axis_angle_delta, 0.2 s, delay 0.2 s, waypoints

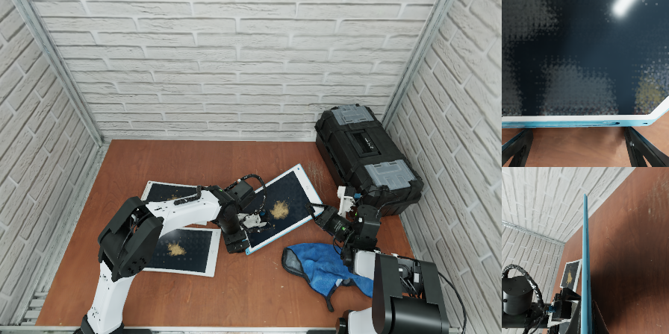R 343 -236 130, 74 64 -22, 16 -48 -86, 6. L 299 -13 14, 6 -17 -98, -95 -30 0, 89. Camera -122 -52 885, 63 0 -77, 0 -100 1

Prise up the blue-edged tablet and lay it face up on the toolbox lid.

right position: 0.0 0.1 0.0; rotation: 0.69 0.08 -0.72 0.7; gripper: 0.0
left position: 0.0 0.0 0.0; rotation: -0.06 -0.02 -1.00 0.2; gripper: 9.0
